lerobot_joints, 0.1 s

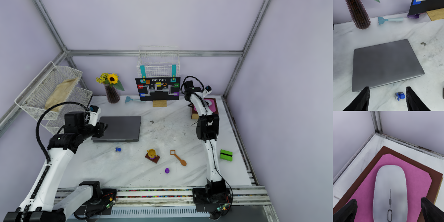R joints 9 145 140 -63 45 62, 570 -331 119, 37 -65 -66, -88 -47 -2, 91. L joints 1 57 58 -44 9 9, 298 281 235, 73 -16 -67, -21 -98 0, 48. Camera -130 -54 881, 63 -1 -78, -1 -100 1
{"right_j1.pos": 9.3, "right_j2.pos": 145.2, "right_j3.pos": 140.0, "right_j4.pos": -62.7, "right_j5.pos": 44.6, "right_j6.pos": 62.4, "right_grip.pos": 99, "left_j1.pos": 1.3, "left_j2.pos": 56.5, "left_j3.pos": 57.6, "left_j4.pos": -43.5, "left_j5.pos": 9.4, "left_j6.pos": 9.1, "left_grip.pos": 52}

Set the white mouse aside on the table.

{"right_j1.pos": 8.2, "right_j2.pos": 144.8, "right_j3.pos": 135.5, "right_j4.pos": -57.1, "right_j5.pos": 44.4, "right_j6.pos": 58.5, "right_grip.pos": 100, "left_j1.pos": 1.3, "left_j2.pos": 56.5, "left_j3.pos": 57.6, "left_j4.pos": -43.5, "left_j5.pos": 9.4, "left_j6.pos": 9.1, "left_grip.pos": 52}
